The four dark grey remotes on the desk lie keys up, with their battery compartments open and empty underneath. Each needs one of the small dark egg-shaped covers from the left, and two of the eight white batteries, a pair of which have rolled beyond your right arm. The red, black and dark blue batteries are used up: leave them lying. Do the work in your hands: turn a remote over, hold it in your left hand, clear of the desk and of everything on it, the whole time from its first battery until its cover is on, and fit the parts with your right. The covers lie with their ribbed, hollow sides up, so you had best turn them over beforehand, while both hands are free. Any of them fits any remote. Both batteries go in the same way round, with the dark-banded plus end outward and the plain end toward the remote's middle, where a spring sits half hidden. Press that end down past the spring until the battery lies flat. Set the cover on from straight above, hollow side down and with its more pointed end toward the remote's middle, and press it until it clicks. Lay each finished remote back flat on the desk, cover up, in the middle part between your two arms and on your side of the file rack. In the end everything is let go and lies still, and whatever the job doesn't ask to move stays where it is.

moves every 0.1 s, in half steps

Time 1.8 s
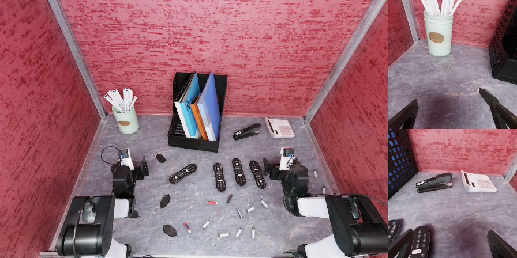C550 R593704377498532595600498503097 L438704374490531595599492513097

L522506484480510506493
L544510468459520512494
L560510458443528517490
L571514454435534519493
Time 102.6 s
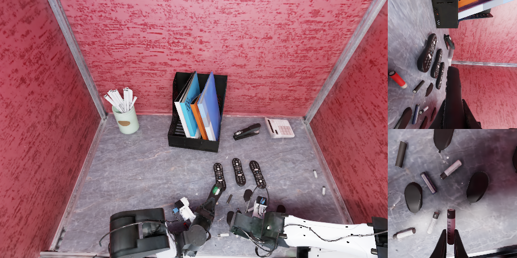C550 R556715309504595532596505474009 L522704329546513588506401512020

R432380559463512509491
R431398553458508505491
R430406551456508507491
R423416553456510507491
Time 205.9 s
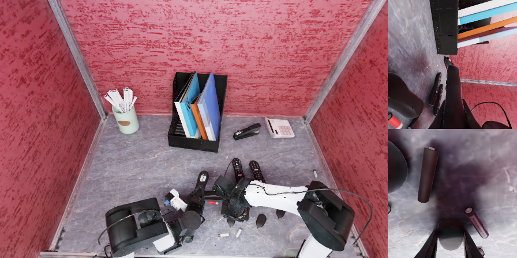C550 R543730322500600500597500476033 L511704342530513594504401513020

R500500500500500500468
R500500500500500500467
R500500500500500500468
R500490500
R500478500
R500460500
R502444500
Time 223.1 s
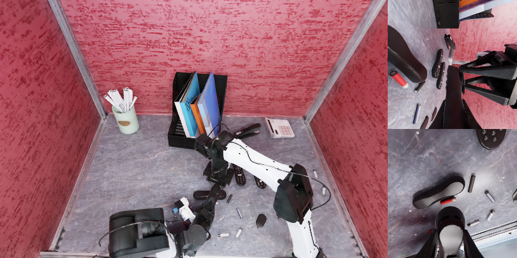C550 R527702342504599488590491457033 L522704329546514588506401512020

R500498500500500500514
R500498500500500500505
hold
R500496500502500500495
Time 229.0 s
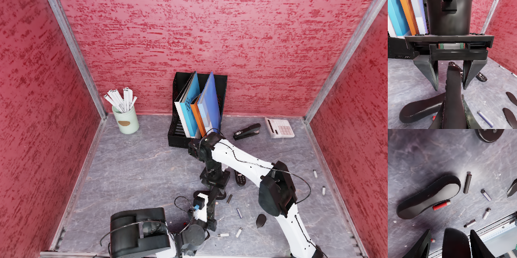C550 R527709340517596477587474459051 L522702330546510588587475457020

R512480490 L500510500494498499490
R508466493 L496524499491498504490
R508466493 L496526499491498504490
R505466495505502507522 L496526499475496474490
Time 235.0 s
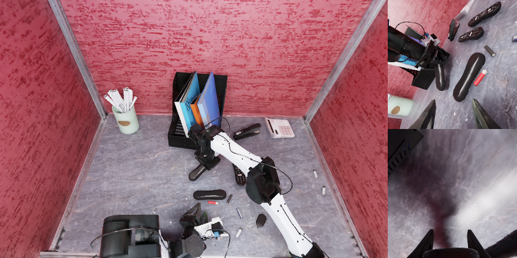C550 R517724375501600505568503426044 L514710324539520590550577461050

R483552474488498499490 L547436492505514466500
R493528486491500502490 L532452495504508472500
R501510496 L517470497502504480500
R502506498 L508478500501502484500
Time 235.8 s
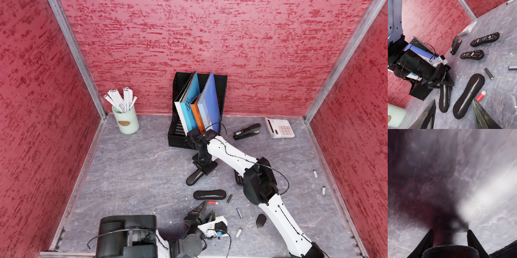C550 R515729373500600501568501427044 L519702323546512588559570459050

R504504499 L496504501
R502504498 L498506502
R502504498 L498506502
R502504498 L498506502
R504502499 L498506502
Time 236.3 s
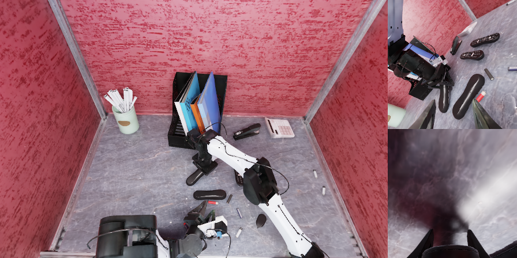C550 R515729373500600501568501427044 L519702323546512588559570459050

R502502498 L498506500
L498504500
L498504500
L498504500
L498504500
R502496498500500498517 L498504500521504543500
R502492498500500498517 L498504500542510583500
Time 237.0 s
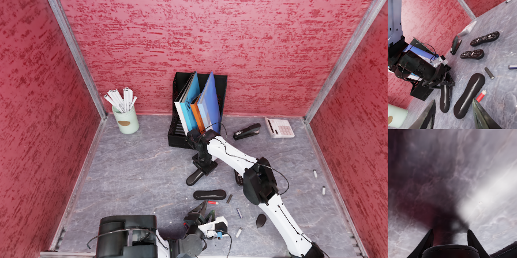C550 R515729372500600500568500427051 L519702323546513588553575461050

R502484498502500498520 L498504500559514615500
R500468502505500503505 L498504500568516631500
R499442506509500506500 L515502505554526600500
R498422508512500511500 L531500509536536563500
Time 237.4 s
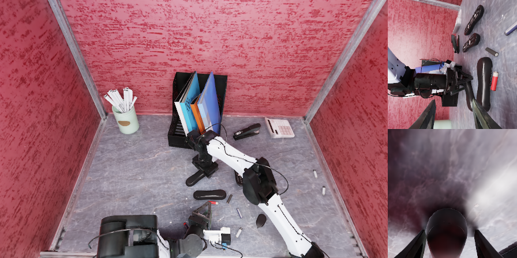C550 R516730372502600499568498427063 L519703323546513588508598481050

R499402506516500512500 L543496509520544531500
R495384505519500514500 L548490504512550513500
R524378503526480514500 L550484494509550504500
R558384496528460512500 L546480487508550500500
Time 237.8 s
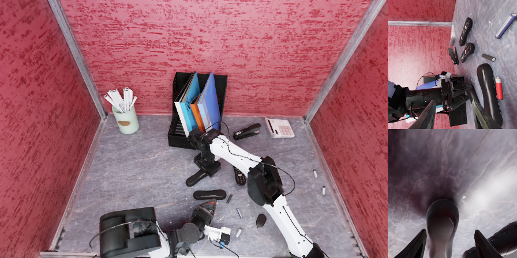C550 R520724368502600500571499429063 L524704326562516577491599487050

R584400491531442507500 L538480484509540498500
R588408509537432508500 L530480484509532496500
R577424523539426508500 L519482486507522495500
R569436523540424506500 L512486492505514495500
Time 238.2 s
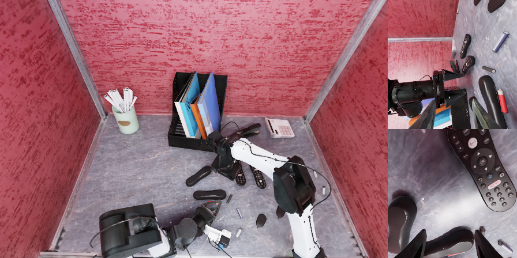C550 R536718362503600505586499449063 L528704325572515568489599489050

R567450520538422502500 L505486495505508497500
R574460516539420500500 L502486498505504497500
R563470522537428500500 L502488498505502497500
R547480528536438502500 L500488500
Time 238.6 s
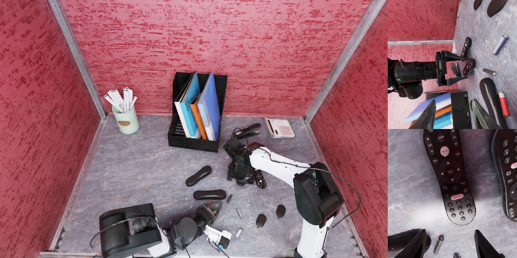C550 R554720357504599511599498485063 L529703324574514566489599491050

R523480538534450503500 L500490502
R508478539534458505500 L498494502
R498464540531470509500
R494456540529478510500
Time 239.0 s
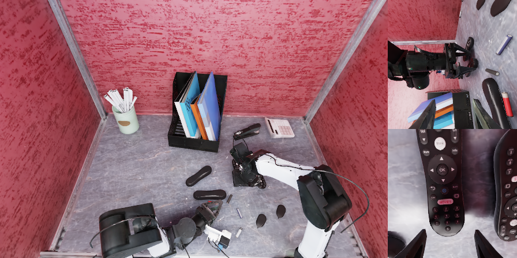C550 R558724357504599516600496503063 L529702324574513566490599492050

R487450540526486512500
R486450536524492511500
R487452532522494511500
R487452530520496510500
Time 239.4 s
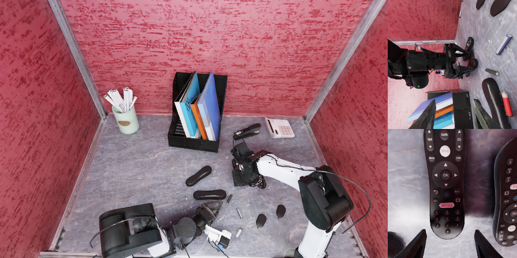C550 R558724358503598518600496507063 L529702324574513566490599492050

R488452528520498510500
R488452528518498512500
R488456526516498510500
R492472519511498506500
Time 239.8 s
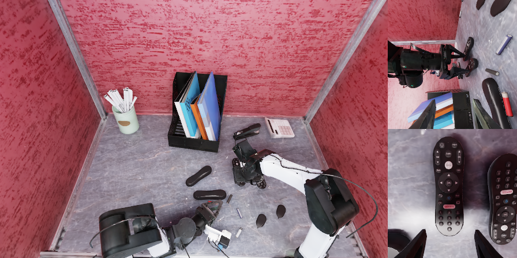C550 R558720360499597525600499507063 L529702324574513566490599492050

R492488510505500505500
R494494507
R495496505
R495496503
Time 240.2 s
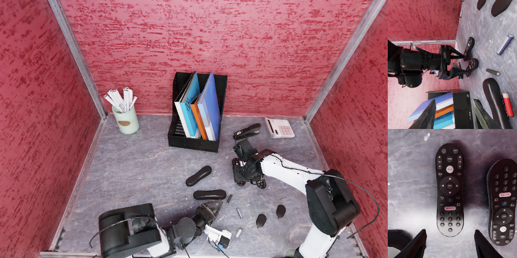C550 R557719361499596526600499508063 L529702324574512566490599492050

R495496503
R496496501
R496498501
hold
hold
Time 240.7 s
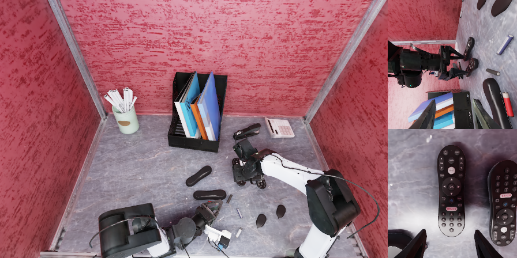C550 R557718361498596526600500508063 L529702324574512566490599492050

hold
R501532504500498500500
R502564511
R505570507
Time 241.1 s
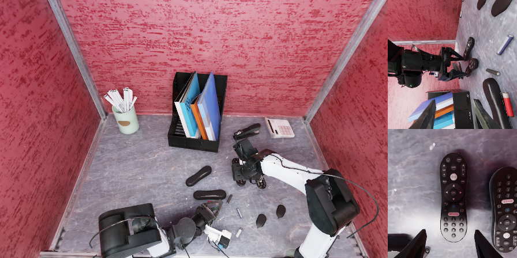C550 R556719363496596529600502508063 L529702324574512566490599492050

R507576495495496495500
R506554489495496495500
R504536491497496497500
R504530491495496497492
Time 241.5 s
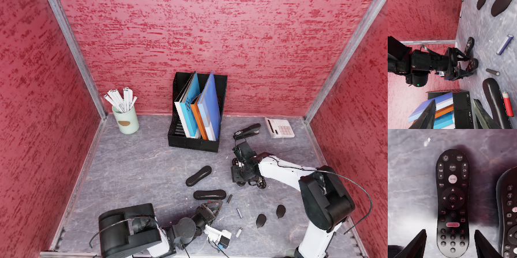C550 R556724365496595530600502508061 L529702324574513566490599492050

R507532485493496494492
R510532484491496494495
R510532482491498494500
R510530484493498494500
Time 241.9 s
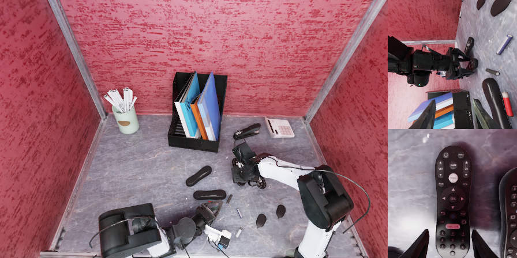C550 R556726364496596529600502508056 L529702324574513566490599492050

R507520487495498495500
R503508495498500498460
R500500502500500500460
R500498502500500500460
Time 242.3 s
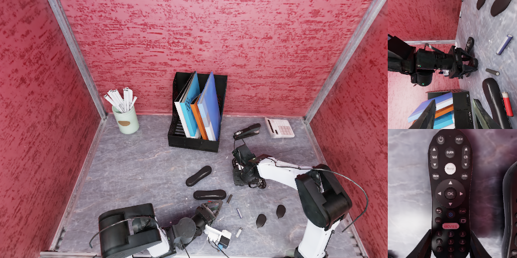C550 R557729362497596526600500509045 L529702324574513566490599492050

R500498502500500500460
R500498502500500500460
R500486502
R500474500
R500438500
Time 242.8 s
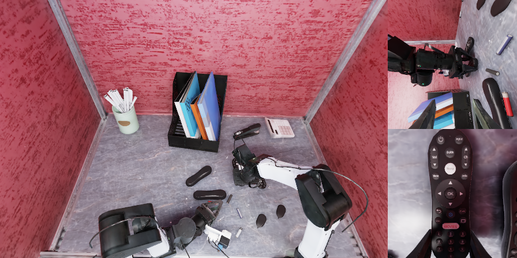C550 R557728362498597525600500509045 L529702324574513566490599492050

R500402502
R498398502500478498490
R498410500497454497490
R503436488491436494490
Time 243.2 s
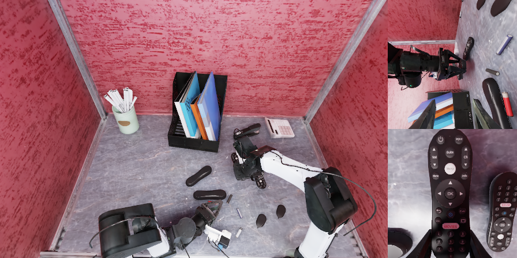C550 R556718364497597525599499517045 L529702324574513566490599492050

R504454480485426493490
R501456478485420495490
R494454480486416497490
R492458478486414499490
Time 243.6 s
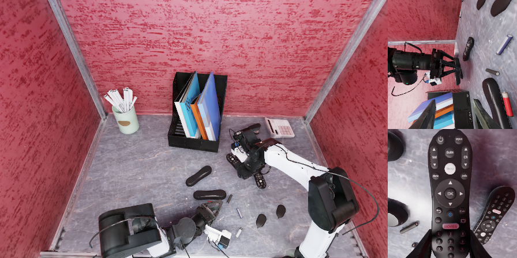C550 R557711362492598516584498554045 L529702324574513566490599492050

R493464474486414499490
R496472471485414501490
R496474469485414503490
R496478472486414507490
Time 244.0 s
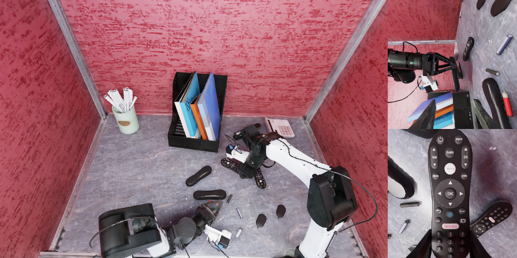C550 R557708361489599508560500580045 L529702324574513566490599492050

R493482476488414510490
R492482470489414514490
R490480461489414514490
R489482457490414518490
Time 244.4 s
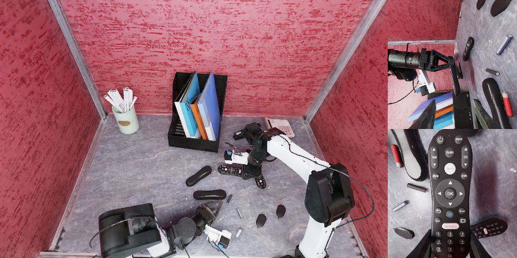C550 R557707359484599498519505598045 L529702324574513566490599492050

R487484454490414520490
R487490454491416523490
R490494453491416525490
R487494454492416527490
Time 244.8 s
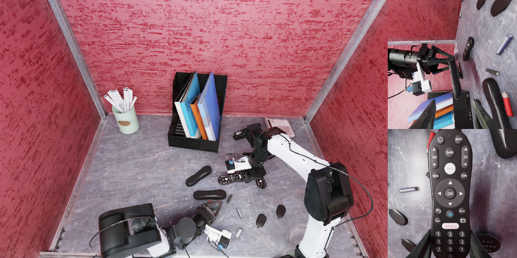C550 R557707355479597489478506597045 L529702324574513566490599492050

R490496453492418529490
R489498455492426527490
R491496455493436525490
R493494458491452523490
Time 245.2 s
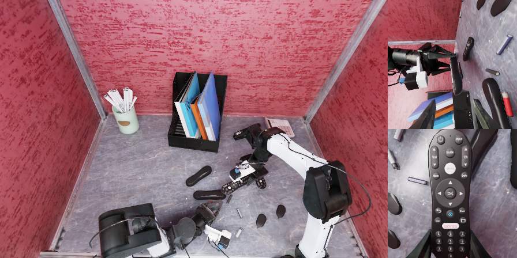C550 R556707352474595482445501584045 L529702324574513566490599492050

R494496460490462518490
R496496460487474514490
R498498463485482511490
R497496465484490507490
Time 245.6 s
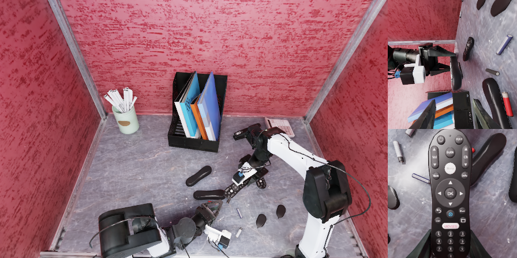C550 R555707351472594480434496575045 L529702324574513566490599492050

R499496465484496507490
R499496467483498504490
R499496467483500504490
R500496473485502503490
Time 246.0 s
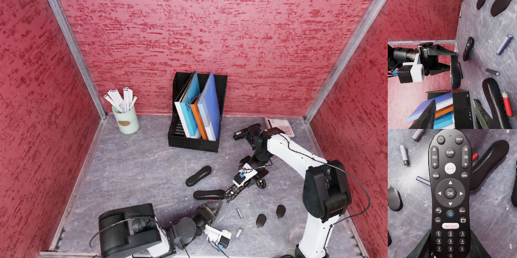C550 R555707349471593476433498574045 L529702324574513566490599492050

R500496480489502502490
R501498488494502501490
R501500494
hold
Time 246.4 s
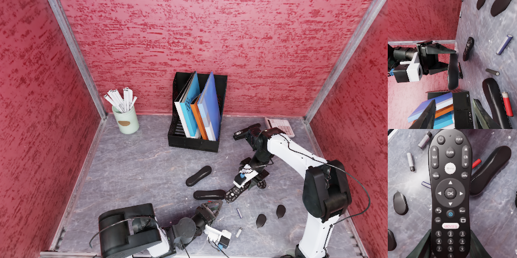C550 R555707347470591473433500574045 L529702324574513566490599492050

hold
hold
R481492486504502499490 L507502506
R463488472507504497490 L514502511
R461484473509504498490 L516502514
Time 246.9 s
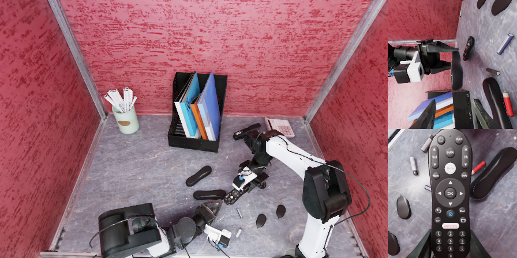C550 R553708343472591470433504575045 L529701325574512567491599492050

R454474478512502501490 L519504514
R461474490514504503490 L520508510
R466480489512504503490 L521508508
R467482491510504502490 L521506508
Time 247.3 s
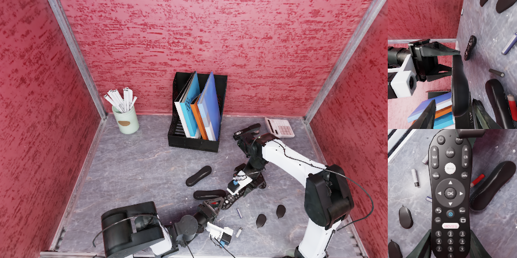C550 R549707340473592471434504575045 L530701326573512567491599492050

R469480493509502504490 L519508508
R476480499511502504490 L515512505
R479482502511502504490 L517512506
R479482502511502504490 L521510508
